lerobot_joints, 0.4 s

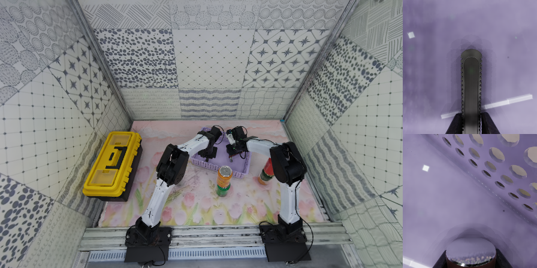R joints 20 121 80 -20 1 0, 464 -127 20, 44 17 -88, 35 -94 0, 38. L joints -37 135 110 -52 -6 -21, 419 20 20, 20 -5 -98, -24 -97 0, 17. Camera -117 76 891, 63 -2 -77, -2 -100 1
{"right_j1.pos": 19.7, "right_j2.pos": 120.8, "right_j3.pos": 79.7, "right_j4.pos": -20.3, "right_j5.pos": 0.7, "right_j6.pos": 0.2, "right_grip.pos": 43, "left_j1.pos": -36.9, "left_j2.pos": 134.9, "left_j3.pos": 109.7, "left_j4.pos": -51.9, "left_j5.pos": -5.6, "left_j6.pos": -21.0, "left_grip.pos": 19}

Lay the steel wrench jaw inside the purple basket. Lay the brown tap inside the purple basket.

{"right_j1.pos": 19.6, "right_j2.pos": 120.4, "right_j3.pos": 79.0, "right_j4.pos": -18.9, "right_j5.pos": 0.9, "right_j6.pos": 0.0, "right_grip.pos": 24, "left_j1.pos": -36.8, "left_j2.pos": 135.2, "left_j3.pos": 110.1, "left_j4.pos": -51.5, "left_j5.pos": -5.6, "left_j6.pos": -21.1, "left_grip.pos": 0}
